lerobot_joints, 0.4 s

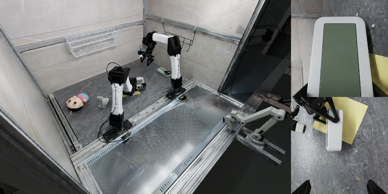R joints 0 105 101 -87 -29 -90, 338 -223 199, -1 49 -87, 100 0 -1, 82. L joints -53 114 42 52 -10 84, 312 -65 60, 69 -63 -36, -30 20 -93, 74. Camera -530 511 807, 56 -48 -67, -65 -76 0
{"right_j1.pos": 0.2, "right_j2.pos": 105.2, "right_j3.pos": 101.3, "right_j4.pos": -86.6, "right_j5.pos": -29.0, "right_j6.pos": -89.6, "right_grip.pos": 90, "left_j1.pos": -53.1, "left_j2.pos": 114.3, "left_j3.pos": 41.5, "left_j4.pos": 51.5, "left_j5.pos": -10.0, "left_j6.pos": 83.5, "left_grip.pos": 81}

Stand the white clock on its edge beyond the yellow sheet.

{"right_j1.pos": 0.2, "right_j2.pos": 105.2, "right_j3.pos": 101.3, "right_j4.pos": -86.6, "right_j5.pos": -29.0, "right_j6.pos": -89.6, "right_grip.pos": 90, "left_j1.pos": -56.2, "left_j2.pos": 124.4, "left_j3.pos": 48.7, "left_j4.pos": 74.5, "left_j5.pos": -14.2, "left_j6.pos": 90.6, "left_grip.pos": 36}
